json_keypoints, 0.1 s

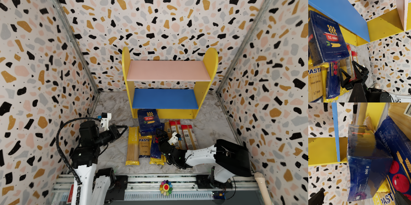R 246 17 117, 89 36 -29, -25 -14 -96, 94. L 206 200 284, 63 -70 -32, -12 -50 86, 0. Camera -126 59 880, 65 -2 -76, -1 -100 1
{"right": {"points": [139.5, -25.8, 151.6, 260.5, 25.2, 171.5, 231.7, 8.7, 62.3]}, "left": {"points": [129.9, 284.0, 322.7, 204.7, 194.6, 292.7, 207.1, 204.5, 275.6]}}

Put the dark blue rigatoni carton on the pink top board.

{"right": {"points": [140.9, -24.0, 151.3, 262.5, 24.4, 174.9, 233.6, 15.1, 64.3]}, "left": {"points": [130.0, 284.0, 322.7, 204.8, 194.6, 292.7, 207.1, 204.5, 275.5]}}
